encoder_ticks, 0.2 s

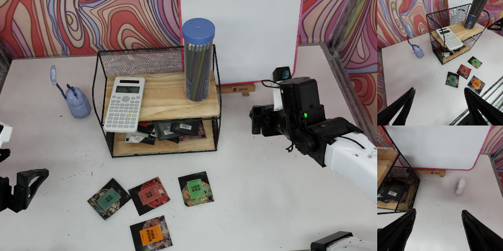R joints 16 68 46 -20 8 7, 342 -230 159, 75 6 -66, 8 -100 0, 84. L joints 44 46 60 -83 52 66, 185 296 252, 71 -41 -58, -51 -86 -1, 89. Camera -120 -1 790, 57 -3 -82, -6 -100 -1
2236,2822,2568,1821,2142,2130,84,2554,2576,2726,1102,2640,2802,89

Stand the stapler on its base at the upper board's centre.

2124,2989,2590,1980,2086,2087,85,2554,2576,2726,1102,2640,2802,88
